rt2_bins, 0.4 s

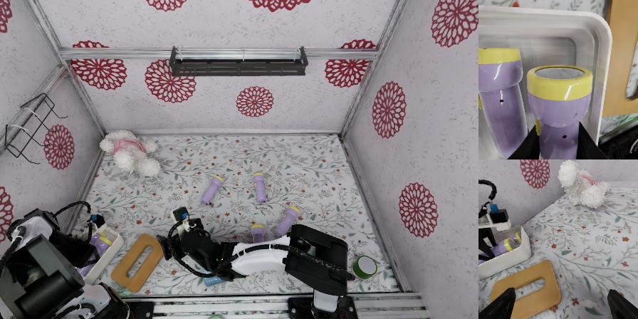R 207 147 136, 62 70 -36, 66 -71 -25, 89. L 160 416 53, 7 -21 -97, -47 -87 16, 36. Camera -139 -42 887, 64 -2 -77, -3 -100 1

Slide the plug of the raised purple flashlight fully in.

0 128 128 128 128 128 128 10 125 127 118 129 129 127 205
